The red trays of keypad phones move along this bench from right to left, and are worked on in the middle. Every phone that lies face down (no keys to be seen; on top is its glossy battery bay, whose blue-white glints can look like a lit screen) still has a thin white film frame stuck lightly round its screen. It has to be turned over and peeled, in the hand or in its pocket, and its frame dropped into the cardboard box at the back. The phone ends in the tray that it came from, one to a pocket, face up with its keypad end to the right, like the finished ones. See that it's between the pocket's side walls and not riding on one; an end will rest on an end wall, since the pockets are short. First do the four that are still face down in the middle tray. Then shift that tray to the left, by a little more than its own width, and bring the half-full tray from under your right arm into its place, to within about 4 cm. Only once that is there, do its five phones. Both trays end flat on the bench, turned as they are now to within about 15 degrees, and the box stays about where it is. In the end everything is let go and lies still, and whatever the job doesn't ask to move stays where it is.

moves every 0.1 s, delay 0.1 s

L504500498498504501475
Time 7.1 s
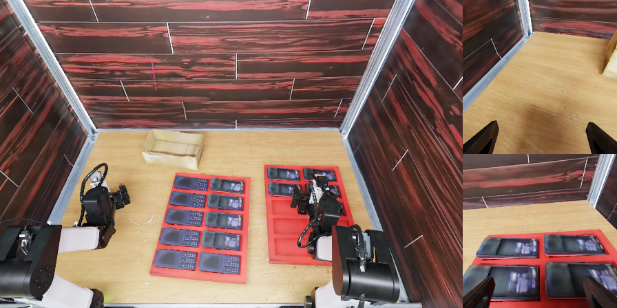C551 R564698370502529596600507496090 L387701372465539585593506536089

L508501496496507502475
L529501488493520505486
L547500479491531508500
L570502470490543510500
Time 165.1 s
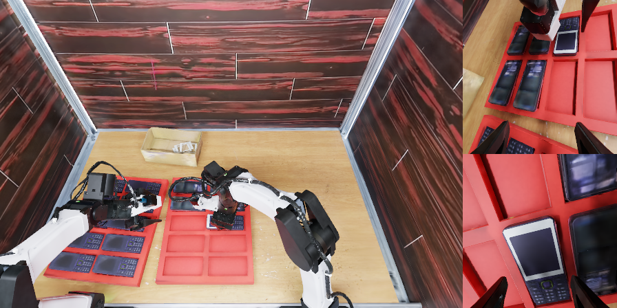C551 R492707344487599502534502594064 L441691346572562532517529406066

R506492500491578506500
R504493500490580506500
R504497500491571504500
R503501501492563503500
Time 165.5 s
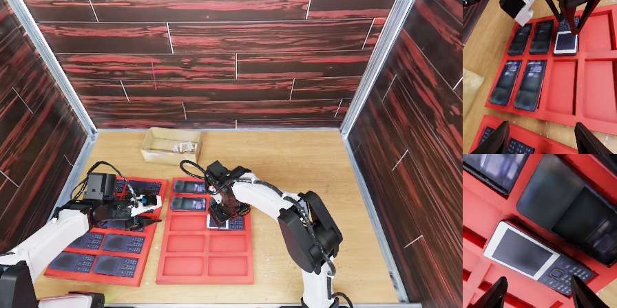C551 R493707344486599502587511547064 L441691346572562532517529406066

R503503501495544501466
R503506501496528500466
R504505500498515499482
R504505500499508499500
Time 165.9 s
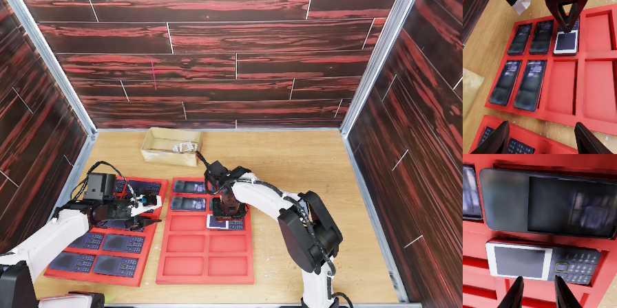C551 R492707344485599503599514507030 L441691346572562532517529406066

R505505500500505499500
R505504500500503498500
R505504500
R505503500
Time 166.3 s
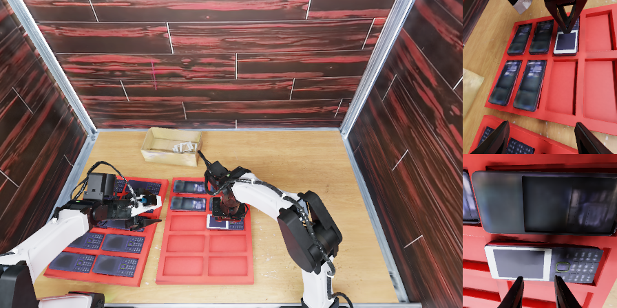C551 R492708344485599502599515502030 L441691346572562532517529406066

R505503500
R504503500
R503502501
R502501502
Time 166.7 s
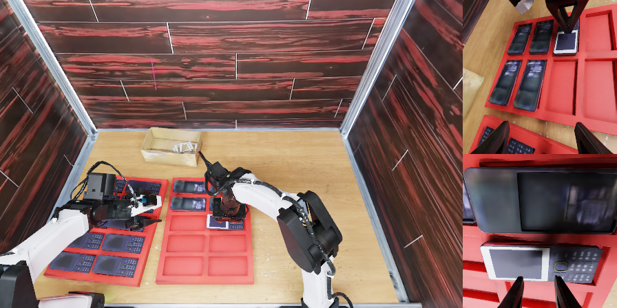C551 R493708344486599502599514501030 L441691346572562532517529406066

R502501501
hold
hold
hold
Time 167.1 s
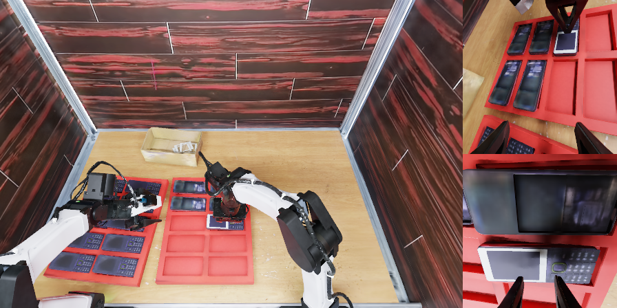C551 R493709344487599502599513501030 L441691346572562532517529406066

hold
R500500501
R501500501
R501503501
R500506500499500500500
R500510499497500499500
R500513499497500498500
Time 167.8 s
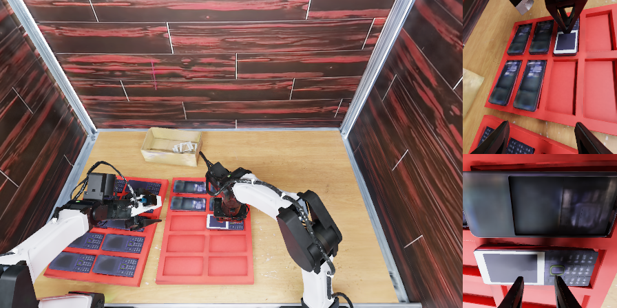C551 R494710344487599502599513500030 L441691346572562532517529406066

R499511499497499498500
R498506500
R498503500
R498503500
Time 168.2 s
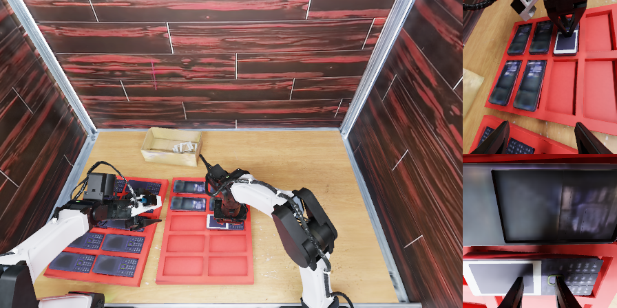C551 R494713344489599500599511500030 L441691346572562532517529406066

R498503500
R498503500
R498503500
R498502500
R498502500499500500470
R498502501499500500470
R499502499499500499488
R499501499499499499495
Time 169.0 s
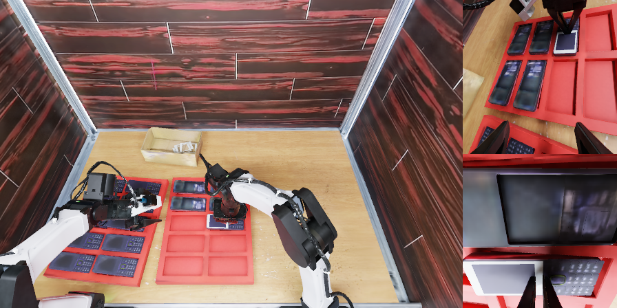C551 R494712345489599500599511500006 L441691346572562532517529406066

R499500499499499500495
R500501499499499499495
R500500498
hold
R499496498500499501495
R498492498501499501495
R496484498503499503495
R495475497505498505495
R494469497507498506495
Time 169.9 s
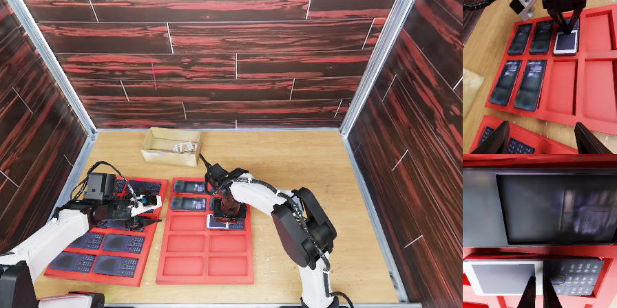C551 R494712345489599500599511500006 L441691346572562532517529406066

R494463497508498507495
R494460497509498508495
R495461496509498508495
R497452496511498509495
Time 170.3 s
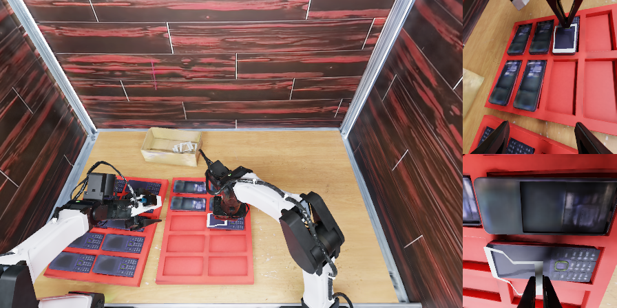C551 R493706345485599505599515501006 L441691346572562532517529406065

R498443496513499511495
R496431501519497515495
R494424504523495517495
R486428523530491517495
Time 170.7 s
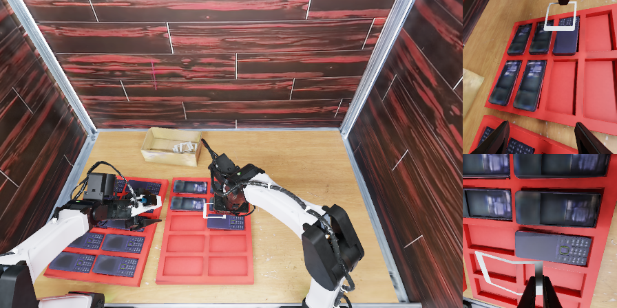C551 R492691345474595517597525504006 L441691346572562532517529406065

R478434541535489517495
R469450563538487513495
R463459577540487511495
R459467588541488508495
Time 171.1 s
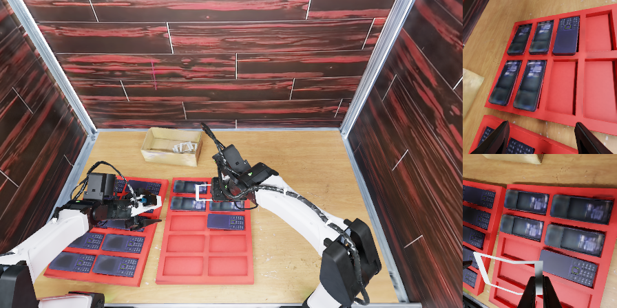C551 R487678355460583539591535521006 L441691346572562532517529406065

R457471591541488506495
R456468591543489505495
R457462591545489505495
R458457590547491505495
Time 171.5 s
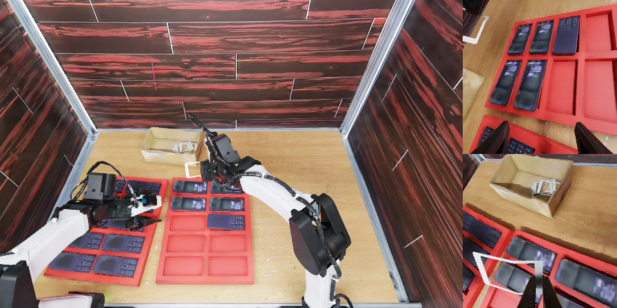C551 R475681381453568556587527540006 L441691346572562532517529406065

R459455589548492504495
R460454588546495506494
R461454586544497507494
R466455577538499509494
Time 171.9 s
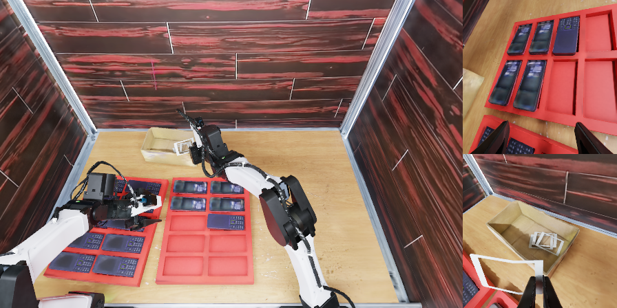C551 R462682409448544573584511554006 L441691346572562532517529406065

R471456567533501511494
R481465545524501509495
R489474527516501507494
R496491511508500503494
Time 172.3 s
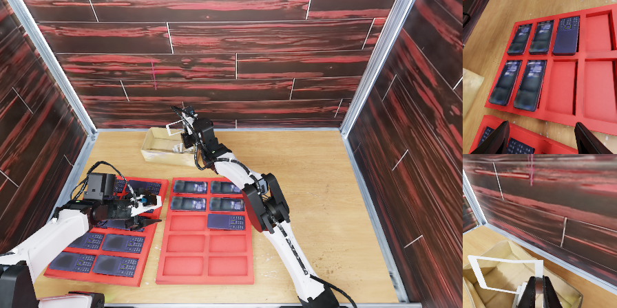C551 R453681429446522581583503555006 L441691346572562532517529406065

R499499505505500501494
R500503503503500500494
R500504503
R500500502503500500494
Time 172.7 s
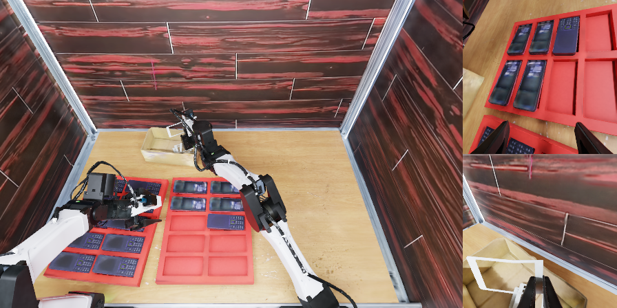C551 R452685431446523581583502555006 L441691346572562532517529406065

R500496502504500501494
R501490502504500501494
R500488502505500501494
R500488502505500502494
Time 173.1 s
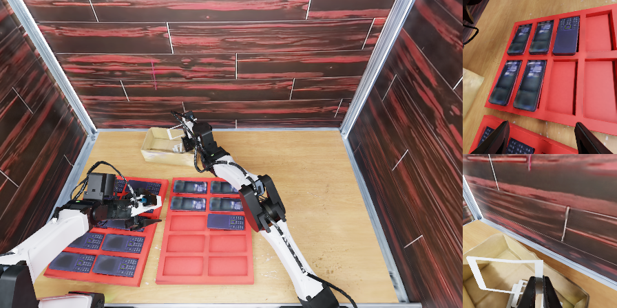C551 R452688431446524581583502555006 L441691346572562532517529406065

R500488502504500502494
R500489501504500502494
R501491501503500501494
R501493501
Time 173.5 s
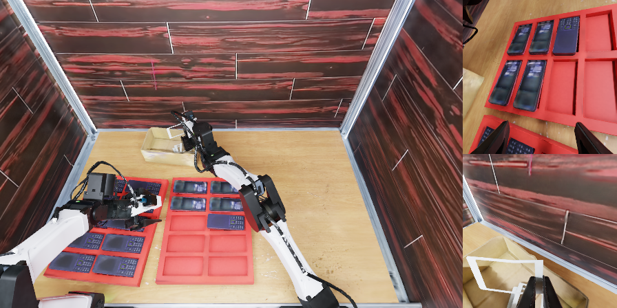C551 R452686431446521581583501555006 L441691346572562532517529406065

R501494500
R500495500
R500496499
R500496499
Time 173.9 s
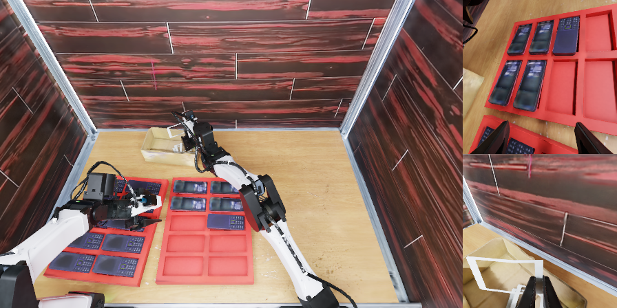C551 R452686431446520582584501555006 L441691346572562532517529406065

R500496499
R500495499
R500495500
R500495500
R500495500
R500495500
R500495500
R500495500
R500495500
R500495500
R499496499
R500496500
R500496500
R500496500
R500496500500500500540
R500496500500500500540
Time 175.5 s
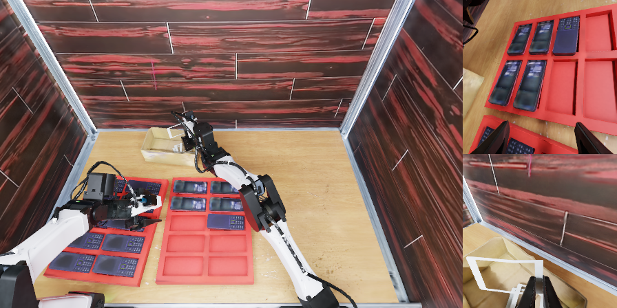C551 R452686431446521582584501555012 L441691346572562532517529406065

R500496500501500501540
R500496500501500501540
R500497500501500500538
R500497500501500500519
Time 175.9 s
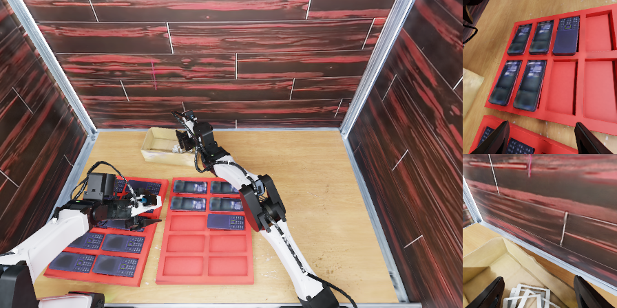C551 R452686431446521582584501555078 L441691346572562532517529406065

R500497500
R500497500
R500498500
hold
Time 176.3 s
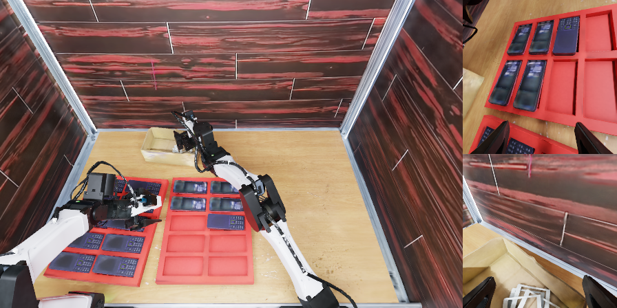C551 R452686431446521582583501555088 L441691346572562532517529406065

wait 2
R500498500
R500496500
R500485499502500502500
R500474499503500503500
R511471491501500501500 L503505506496503501500
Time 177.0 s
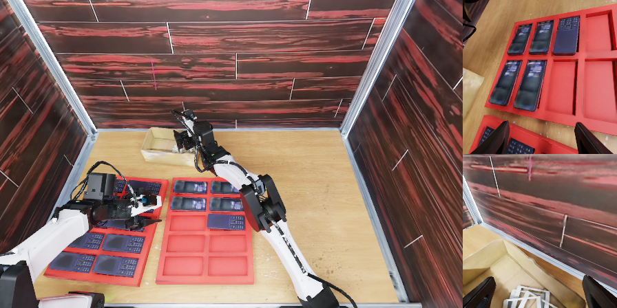C551 R452684431446519582583500555088 L441691346572562532517529406065

R520472484498501499500 L506511513492505501500
R541486469492502496500 L511522526487508502500
R555497460488504494500 L516530531484511503500
R566510452486505492500 L517532531485512503500
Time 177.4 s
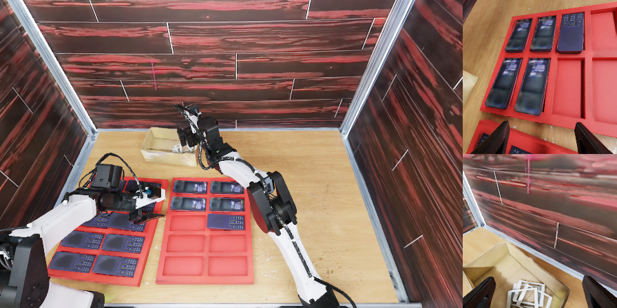C551 R461675424448523582584500554088 L442696353572565523513520403065

R569515450487505493500 L516530527488511502500
R569521447487506494500 L511520513492508501500
R568523446488506494500 L508511504495506500500
R567523447489507495500 L505504495497504500500
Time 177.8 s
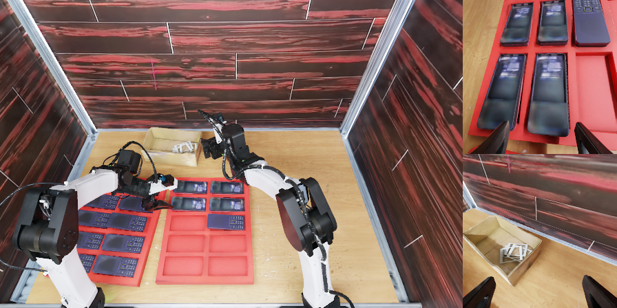C551 R485674407456536582588500547088 L447705365572569510505510401065

R567522447490507496500 L504501494498503500500
R568523446491508497500 L503502494498503500500
R568525445492509498500 L502502494498502500500
R567526445493510498500 L502502495498502500500
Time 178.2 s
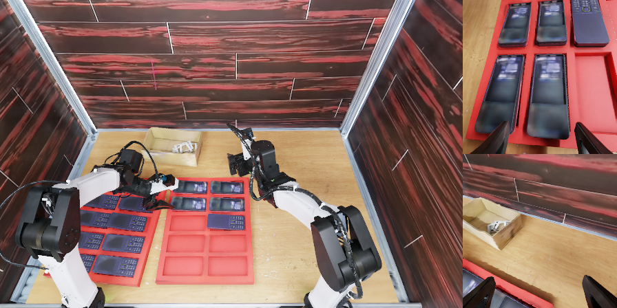C551 R509675389465541585593500538088 L447705364572569509503509400065

R567526445494511499500 L502502495498502500500
R562525449496512500500 L502502495
R557525452496512500500 L502502497
R538525466496508500500 L501501498
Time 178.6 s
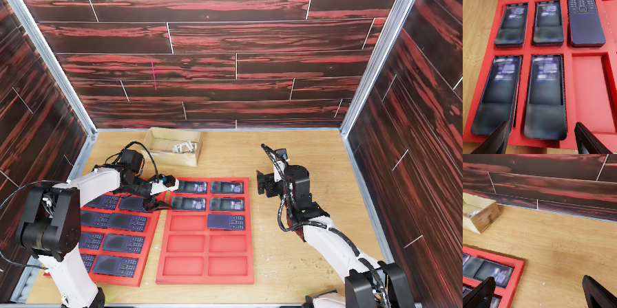C551 R532676371478539590597500523088 L448705363572569507502508400065

R524525478495505500500
R509525489493502500500
R502525494492500500500
R499521497492499500500
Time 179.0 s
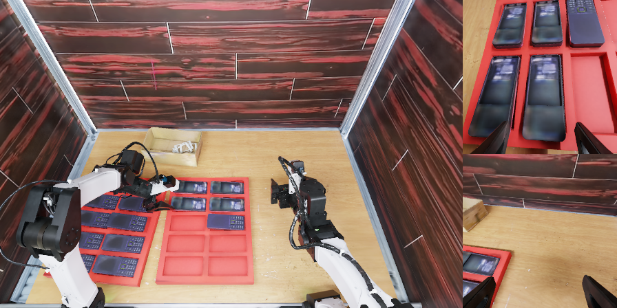C551 R541677364485536592599500516088 L448706363572569506502508400065

R498521497493499500500
R498521497493499500500
R498521497493499500500
R498519498493499500500
R499516498494499500500
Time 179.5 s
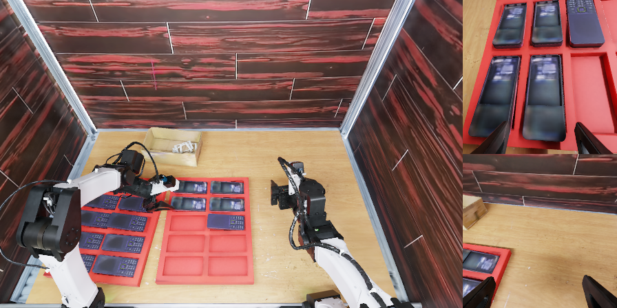C551 R541679364485538591599500516088 L448706363572569506502508400065

R499510499496499500500
R499504499
hold
hold
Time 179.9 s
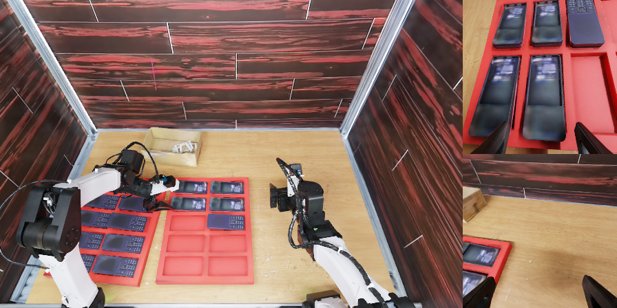C551 R541682363484543589598501517088 L448706363572569506502508400065

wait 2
L501500500
L503500500
L503505500498501500500
L502509500497501500500
L500516500495500501500
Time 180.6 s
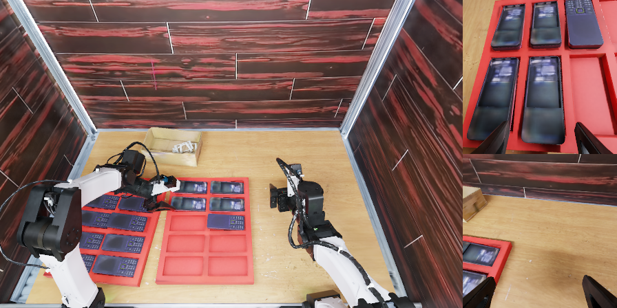C551 R541682363484543589598501517088 L449706363572569505501507400065

L499522499493500501500
L499521499494500501500
L499518499495500501500
L499510499
